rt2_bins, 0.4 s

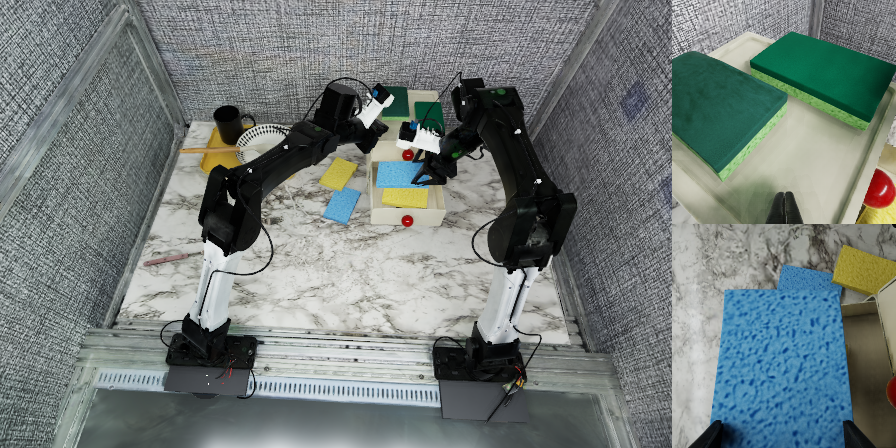R 375 -152 236, 5 55 -83, 99 -12 -3, 62. L 510 -76 238, 54 -73 -42, -81 -59 -2, 0. Camera -200 6 900, 54 3 -84, 5 -100 0

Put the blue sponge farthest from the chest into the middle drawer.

0 145 121 98 123 120 120 197 128 128 128 128 127 128 255
